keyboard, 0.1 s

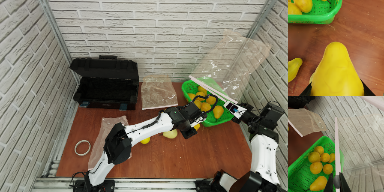R 426 613 447, -38 28 88, 51 -74 45, 10. L 243 735 370, 47 85 22, 38 3 -92, 59. Camera 895, 1 78 63, 100 -1 0

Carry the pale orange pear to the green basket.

R> x10 L> d7 f2 s4 x23
